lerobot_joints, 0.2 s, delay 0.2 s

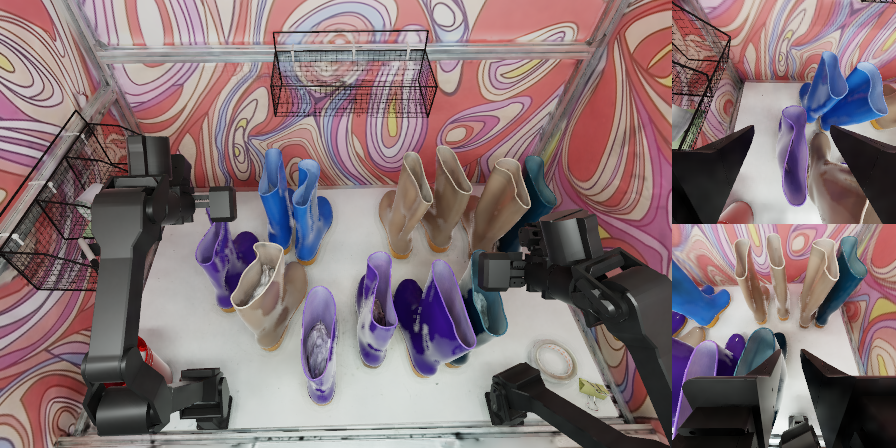R joints 22 44 75 -79 13 17, 169 -278 306, 70 4 -71, 1 -100 -5, 22. L joints 2 68 93 -70 0 0, 287 312 348, 71 1 -71, 2 -100 0, 86. Camera -208 43 874, 64 0 -77, -1 -100 -1
{"right_j1.pos": 22.1, "right_j2.pos": 43.8, "right_j3.pos": 75.3, "right_j4.pos": -78.6, "right_j5.pos": 12.9, "right_j6.pos": 17.3, "right_grip.pos": 25, "left_j1.pos": 1.6, "left_j2.pos": 67.8, "left_j3.pos": 92.6, "left_j4.pos": -69.9, "left_j5.pos": 0.3, "left_j6.pos": 0.0, "left_grip.pos": 100}

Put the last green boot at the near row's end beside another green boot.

{"right_j1.pos": 1.0, "right_j2.pos": 61.8, "right_j3.pos": 92.8, "right_j4.pos": -80.1, "right_j5.pos": 7.1, "right_j6.pos": 7.8, "right_grip.pos": 28, "left_j1.pos": 1.6, "left_j2.pos": 67.8, "left_j3.pos": 92.6, "left_j4.pos": -69.9, "left_j5.pos": 0.3, "left_j6.pos": 0.0, "left_grip.pos": 100}
